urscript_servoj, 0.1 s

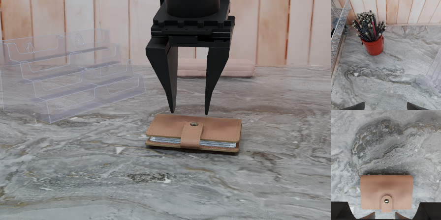R joints 40 108 81 -54 12 51, 273 -79 54, 24 -7 -97, -20 -98 2, 34. L joints 0 73 71 -41 -1 1, 337 307 220, 73 1 -68, -1 -100 -2, 74. Camera -190 -52 187, 96 0 -29, 0 -100 0
servoj([0.7019, 1.8856, 1.4075, -0.9479, 0.2080, 0.8842]) # right
rq_move(136) # right
servoj([0.0009, 1.2744, 1.2413, -0.7238, -0.0111, 0.0155]) # left
rq_move(2) # left

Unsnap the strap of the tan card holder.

servoj([0.6786, 1.9027, 1.4035, -0.9191, 0.2042, 0.8595]) # right
rq_move(130) # right
